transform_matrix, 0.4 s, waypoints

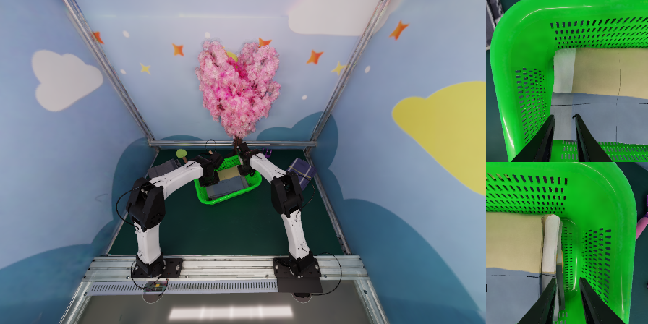R 474 -89 84, 34 5 -94, 37 -92 9, 31. L 387 122 96, 27 14 -95, 36 -93 -4, 32. Camera -56 -57 805, 65 -1 -76, -1 -100 1
right matrix: 0.863 0.373 0.342 0.474 0.379 -0.924 0.050 -0.089 0.334 0.086 -0.939 0.084; gripper: 0.031
left matrix: 0.892 0.364 0.269 0.387 0.338 -0.931 0.142 0.122 0.302 -0.035 -0.953 0.096; gripper: 0.032

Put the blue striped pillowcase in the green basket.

right matrix: 0.932 0.035 0.362 0.475 0.033 -0.999 0.011 -0.221 0.362 0.001 -0.932 0.154; gripper: 0.032
left matrix: 0.914 0.278 0.297 0.330 0.266 -0.961 0.081 0.044 0.308 0.005 -0.951 0.151
